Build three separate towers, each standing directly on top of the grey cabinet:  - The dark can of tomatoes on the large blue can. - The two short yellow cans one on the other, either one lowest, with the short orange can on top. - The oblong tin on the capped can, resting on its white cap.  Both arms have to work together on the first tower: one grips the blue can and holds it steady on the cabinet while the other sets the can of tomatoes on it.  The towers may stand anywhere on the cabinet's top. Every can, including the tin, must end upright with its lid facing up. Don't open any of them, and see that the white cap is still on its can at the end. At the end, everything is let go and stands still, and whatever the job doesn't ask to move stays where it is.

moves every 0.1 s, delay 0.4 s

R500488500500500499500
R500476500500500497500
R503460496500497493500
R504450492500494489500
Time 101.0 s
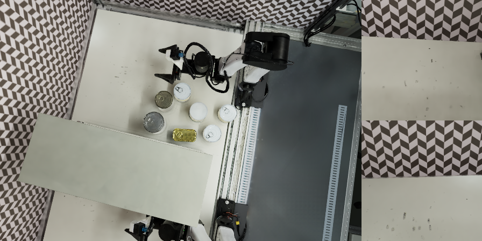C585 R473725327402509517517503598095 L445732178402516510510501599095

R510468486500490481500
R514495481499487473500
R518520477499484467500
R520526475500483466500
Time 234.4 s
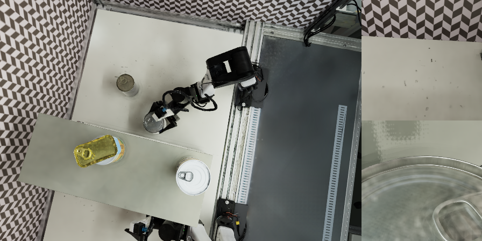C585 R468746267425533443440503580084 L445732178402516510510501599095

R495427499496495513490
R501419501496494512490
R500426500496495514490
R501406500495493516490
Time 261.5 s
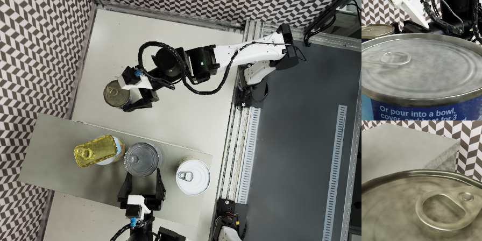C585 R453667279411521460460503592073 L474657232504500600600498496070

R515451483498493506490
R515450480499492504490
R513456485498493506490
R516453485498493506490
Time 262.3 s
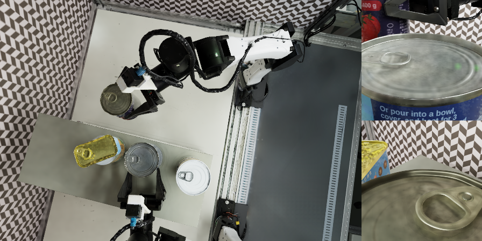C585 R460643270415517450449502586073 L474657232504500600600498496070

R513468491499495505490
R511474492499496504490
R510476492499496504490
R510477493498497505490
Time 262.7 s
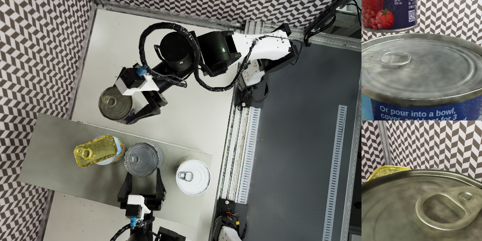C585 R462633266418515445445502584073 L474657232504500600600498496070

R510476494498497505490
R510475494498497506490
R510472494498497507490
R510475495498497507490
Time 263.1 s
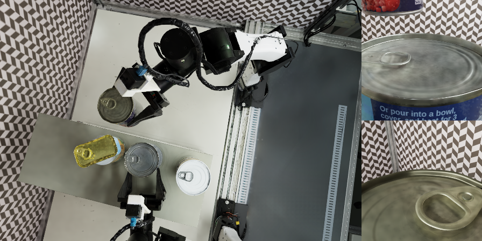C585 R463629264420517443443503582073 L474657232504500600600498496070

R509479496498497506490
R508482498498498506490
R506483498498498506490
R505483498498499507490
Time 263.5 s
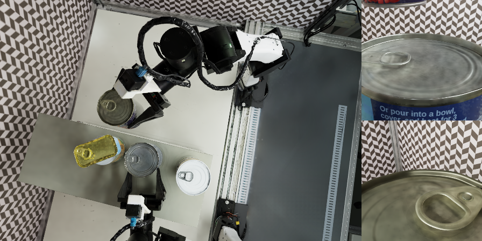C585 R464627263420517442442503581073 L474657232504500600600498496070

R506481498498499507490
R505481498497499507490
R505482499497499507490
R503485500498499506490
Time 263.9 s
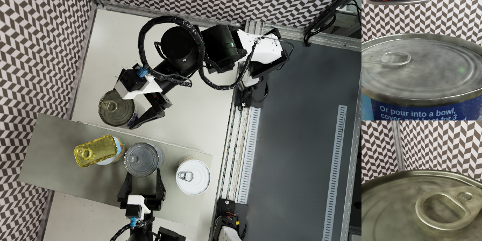C585 R465627263421518441441503581073 L474657232504500600600498496070

R503489501498500504490
R503493501
R503496502
R503498502
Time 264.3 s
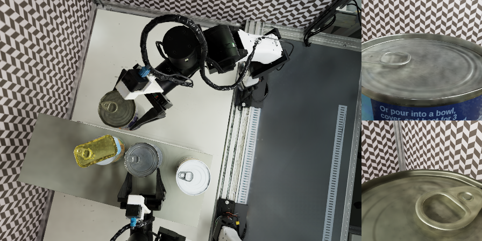C585 R465624262421514440440502580073 L474657232504500600600498496070

R503499502
R503500501
R503500501
R502500501
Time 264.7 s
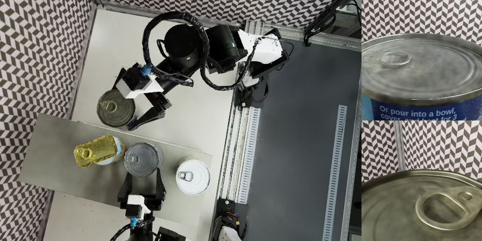C585 R465622262421511440440501580073 L474657232504500600600498496070

hold
R500502500
R499503500
R499503500
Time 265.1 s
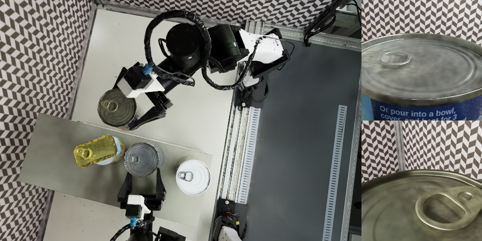C585 R466621262421511440440501580073 L474657232504500600600498496070

R499502501
hold
hold
hold
L500500500500500500525
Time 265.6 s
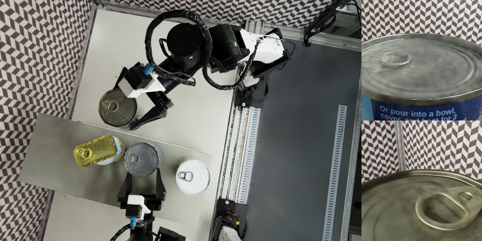C585 R466622262421511440440501580073 L474657232504500600600498496070

L500500500500500500525
L500500500500500500523
L500505500
L500507500498500497500
L500507500498500497500
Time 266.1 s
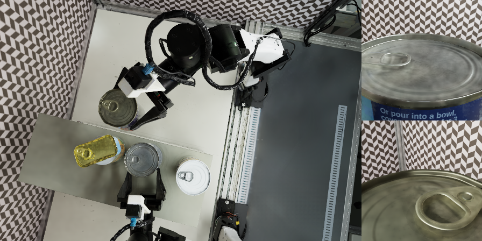C585 R466622262421511440440501580073 L474656232504499600600500496093

L500507507499500497500
L500506512
L500506514
L497506514
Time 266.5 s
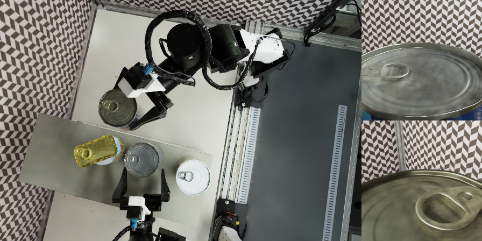C585 R466622262421511440440501580073 L474656232504499600600501496094

L495505509
L494505508
L495504509
L496503510
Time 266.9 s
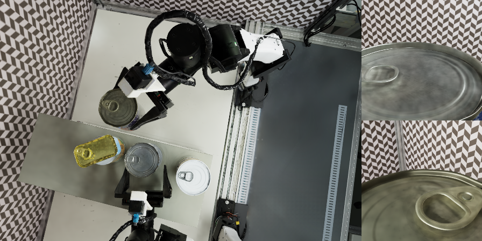C585 R466622262421511440440501580073 L475657235506500600600500494094

L496503511
L496502509
L496501506
L496500503
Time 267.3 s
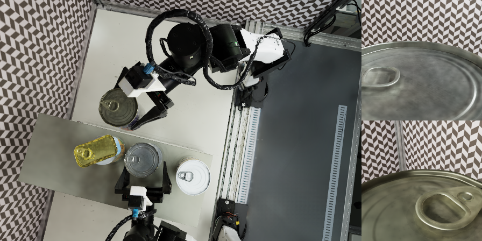C585 R466622262421511440440501580073 L475658237506500600600499494094

L496499502
L497499502
L497499502
L497499502
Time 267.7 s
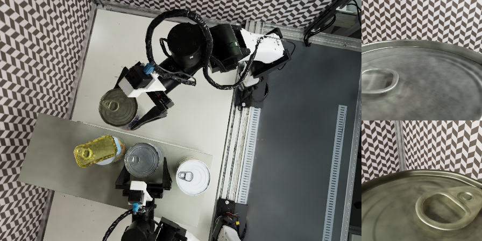C585 R466622262421511440440501580073 L475658239505500600600498495094

L498499501
hold
hold
hold
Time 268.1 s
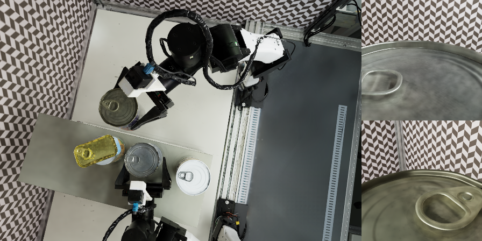C585 R466622262421511440440501580073 L474658239504500600600499496094

hold
L501499500500500500460
L501499500500500500460
L500500500500500500460
L500500500500500500460
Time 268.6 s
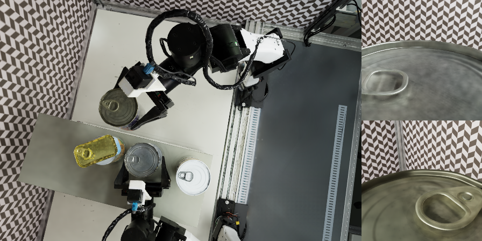C585 R466622262421511440440501580073 L474658239504500600600499496094

L500500500500500500460
hold
hold
hold
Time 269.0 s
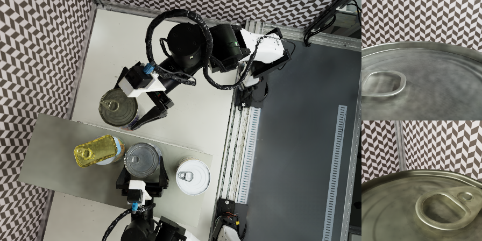C585 R466622262421511440440501580073 L474658239504500600600499496084

hold
R506503486501496500490
R512505472501493500490
R516507459501490500490
R517509452501488499490
R514507459501490500490
R506505464500492502490
R498506466500493502490
R493507470500494502490
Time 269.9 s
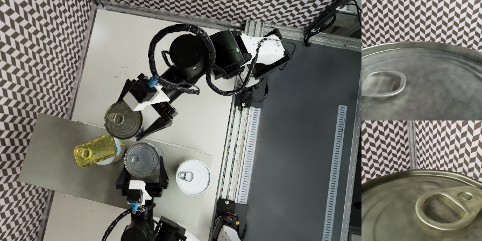C585 R470623254425513435434501575073 L474658240504500600600499496084

R490509472500495501490
R491506476500496501490
R495499480499496503490
R498496485498497505490
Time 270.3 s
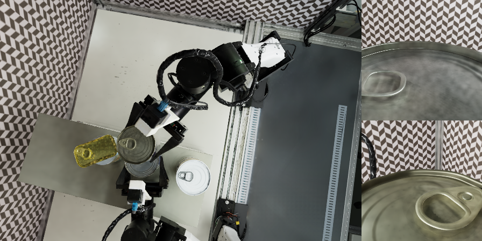C585 R475624243432513428427501568073 L474658240504500600600499496084

R501498490498497504490
R500499492498497504490
R503502494499498503490
R506498497498498504490
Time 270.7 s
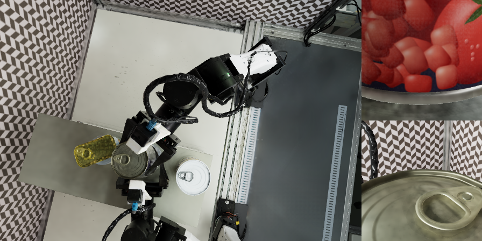C585 R471629237435516426425502566073 L474658240504500600600499496084

R508499498499498503490
R509501499499498502490
R508501498
R508501498
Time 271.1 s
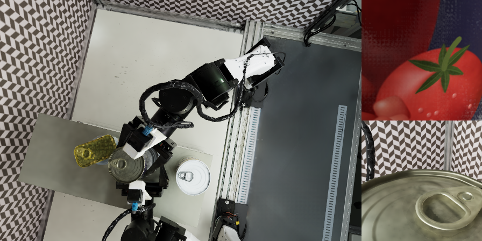C585 R469631234435514425425502566073 L474658240504500600600499496084

R508501498
R508501498
R508501498
R508501498
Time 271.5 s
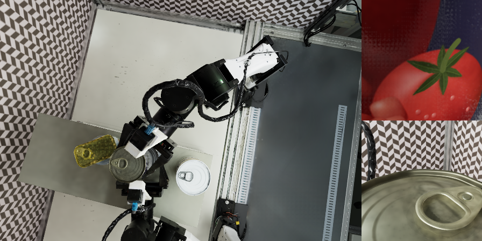C585 R469631234435512425425501566073 L474658240504500600600499496084

R508501498
R506501498
R504500499
hold
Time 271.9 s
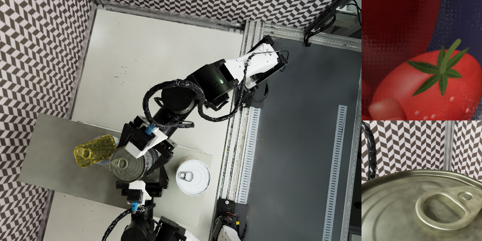C585 R470631234435511425425501566073 L474658240504500600600499496084

hold
hold
R501500501500499500517
R501500501500500500517
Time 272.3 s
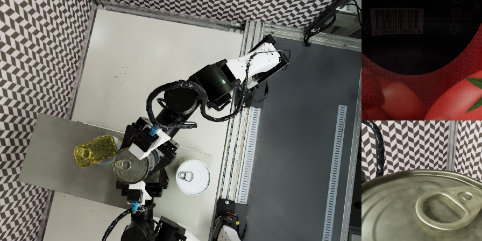C585 R471631234436512424424501565073 L474658240504500600600499496084

R500500501500500500516
R496509500502501497500
R490521496504501494500
R487526494505501493500
R494526502505501493500
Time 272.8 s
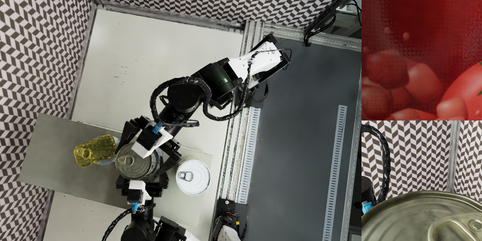C585 R474625235436505423423499564089 L474658240504500600600499496084

R501523511505501493500
R512517523504501495500
R526504534
R531491535
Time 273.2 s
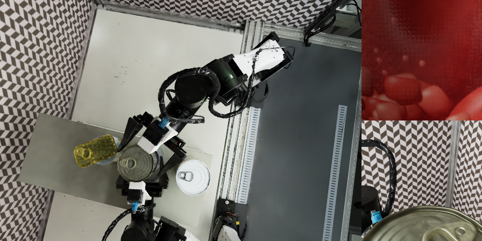C585 R474625235436505423423499564089 L474658240504500600600499496084

R533483532499499502500
R527487525501498500500
R518499520503499497500
R514504516504499496500
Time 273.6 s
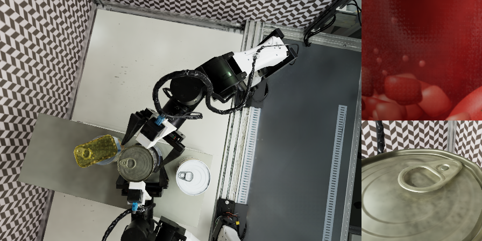C585 R477631242436513424424502565089 L474658240504500600600499496084

R512503512503499497500
R514497512503499499500
R515492512
R515491512502499500500
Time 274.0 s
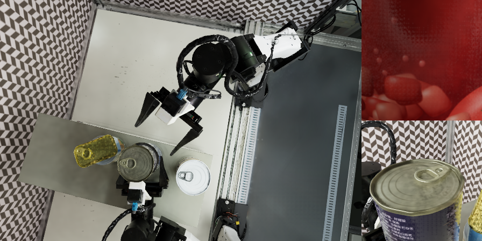C585 R483626249436511424424501565089 L474658240504500600600499496084

R513494512
R512496511
R510498510
R510498508502500499500
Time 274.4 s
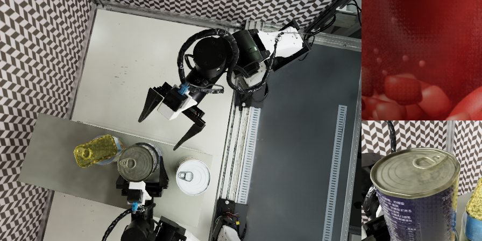C585 R486626252437514424423501564089 L474658240504500600600499496084

R509497507
R507498505
R505501504
R504501504
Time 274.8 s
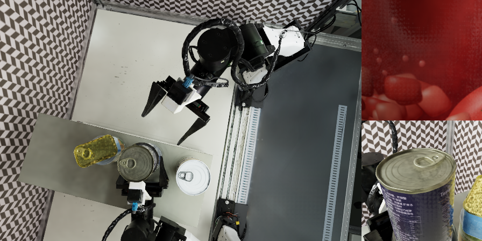C585 R487624254437515424423502564089 L474658240504500600600499496084

R504500504
R504499503
R504498502
R503498501
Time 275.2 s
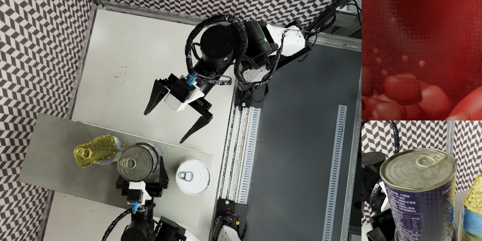C585 R488624255437515424423502564089 L474658240504500600600499496084

hold
hold
hold
hold
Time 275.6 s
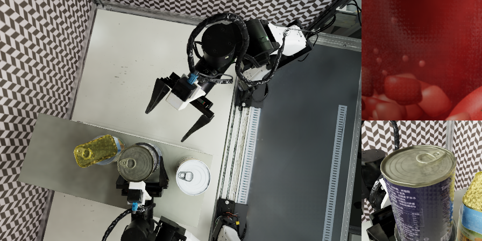C585 R489624255437516424423501564089 L474658240504500600600499496084

L500500500500500500514
L500500500500500500512
L500500500500500500511
hold
hold
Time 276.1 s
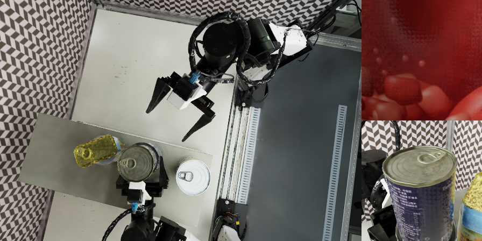C585 R489624255437516424423501564089 L474658240504500600600499496084

hold
L500499489
L499498478
L500497465
L502496455
L506497458
L506500459499501498500
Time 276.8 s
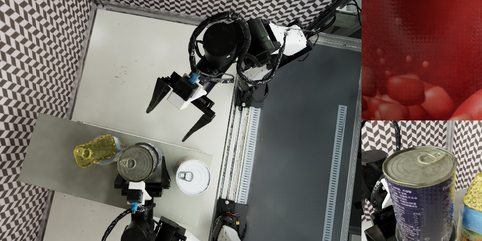C585 R489624255437516424423501564089 L473658239504500600600498496094

L504503459499499497500
L502505459499497496500
L499505458499492495500
L497503459499488495500
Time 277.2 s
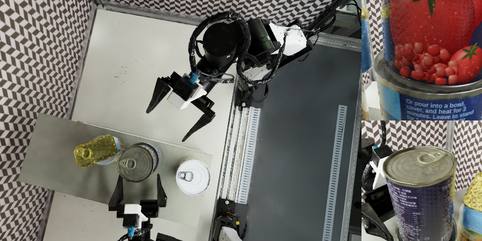C585 R489624255437516424423501564089 L471655226500499600600502500094

L498504469499490495500
L495505470500487494500
L491506468500484494500
L486506461500480494500
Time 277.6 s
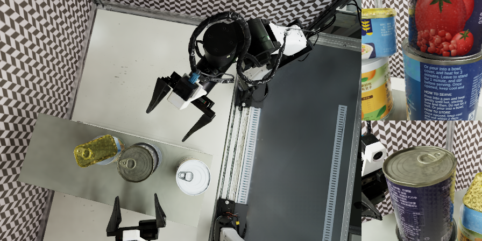C585 R489624255437516424423501564089 L469653213491499600600503509094

L484505460501478494500
L488507473501484494500
L488508476501485495500
L488509477501486494500
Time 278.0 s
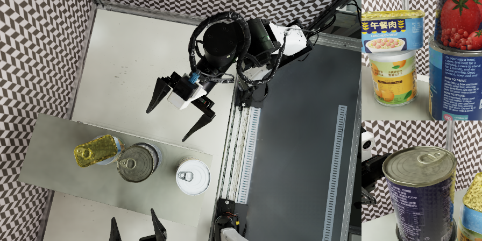C585 R489624255437516424423501564089 L467650201473499596596503527094

L487509475501485494500
L490509480501488494500
L493508483501489495500
L494506485501491496500
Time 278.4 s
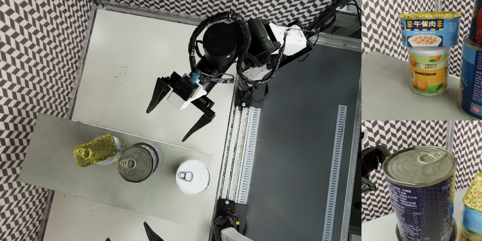C585 R489624255437516424423501564089 L464649193460499592592504540094

L495505486500491497500
L496506487500492497500
L496506487500492497500
L497504487500493498500
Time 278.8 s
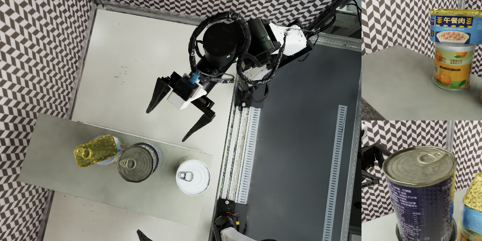C585 R489624255437516424423501564089 L460649187449499586586501551094

L497503488500493498500
L498503491500495498500
L500503494500496499500
L501502496
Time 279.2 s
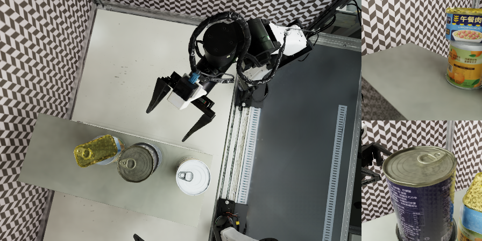C585 R489624255437516424423501564089 L459650184444500583583500556094

L502502496
L502503496
L501503497
L501504497
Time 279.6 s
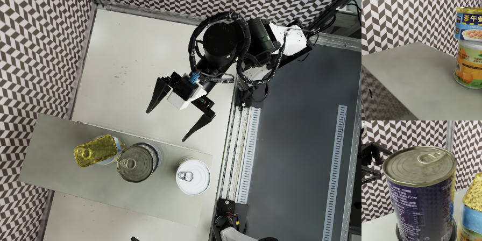C585 R489624255437516424423501564089 L458650183441500581581499559094

L500505498
L499506498
L499506499
L499504500
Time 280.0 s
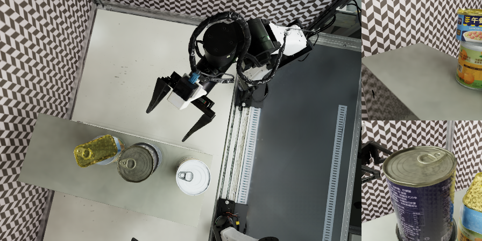C585 R489624255437516424423501564089 L459649182440500580580500560094

L499502500
hold
hold
hold
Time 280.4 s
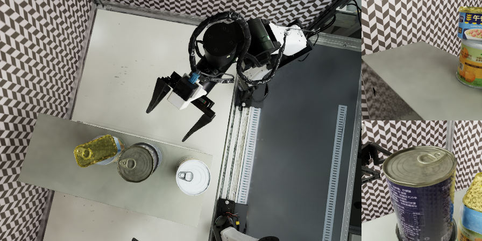C585 R489624255437516424423501564089 L459650182440500580580499560094

hold
hold
hold
hold
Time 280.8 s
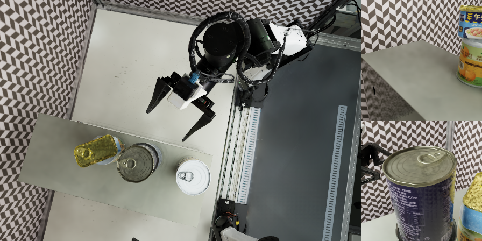C585 R489624255437516424423501564089 L459650182440500580580499560094

hold
hold
hold
hold
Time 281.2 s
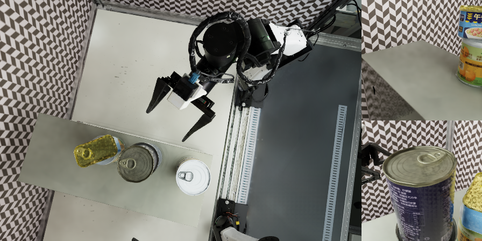C585 R489624255437516424423501564089 L459650182440500580580499560094

hold
hold
hold
hold
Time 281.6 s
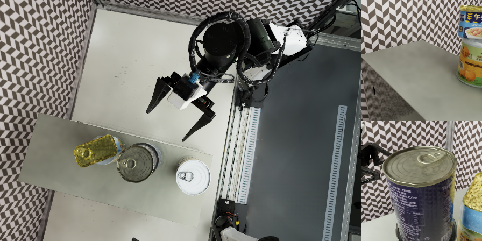C585 R489624255437516424423501564089 L459650182440500580580499560094

done
